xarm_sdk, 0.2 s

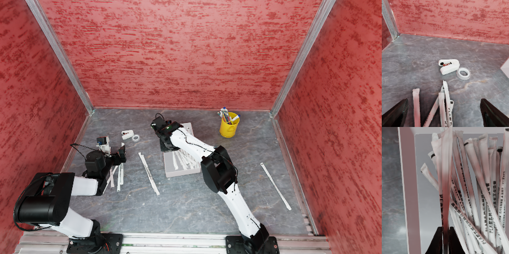R 418 34 70, 37 1 -93, 18 -98 6, 7. L 386 311 96, 94 2 -34, 4 -100 8, 89. Camera -121 -55 894, 63 0 -78, 1 -100 1
right.set_servo_cartesian([418.2, 34.3, 69.8, 176.6, -21.4, 11.4])
right.set_gripper_position(64)
left.set_servo_cartesian([386.0, 310.5, 96.0, 167.0, -69.5, 14.7])
left.set_gripper_position(848)

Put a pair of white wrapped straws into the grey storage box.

right.set_servo_cartesian([424.8, 35.1, 57.0, 179.1, -23.5, 11.5])
right.set_gripper_position(43)
left.set_servo_cartesian([386.0, 310.5, 96.1, 167.1, -69.5, 14.6])
left.set_gripper_position(850)
